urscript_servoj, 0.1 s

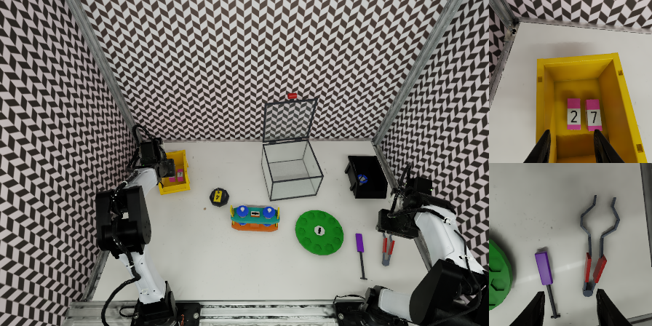R joints -23 73 52 -55 -2 -6, 230 -397 115, 21 -8 -97, -28 -96 2, 47. L joints 10 108 73 -10 2 2, 500 385 109, 68 9 -72, 13 -99 0, 42. Camera -117 62 886, 63 1 -77, 0 -100 -1
servoj([-0.4025, 1.2729, 0.9065, -0.9590, -0.0310, -0.1130]) # right
rq_move(128) # right
servoj([0.1683, 1.8879, 1.2687, -0.1727, 0.0343, 0.0306]) # left
rq_move(141) # left

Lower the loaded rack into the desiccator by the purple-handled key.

servoj([-0.3038, 1.4519, 1.0650, -1.1964, 0.0123, -0.0365]) # right
rq_move(125) # right
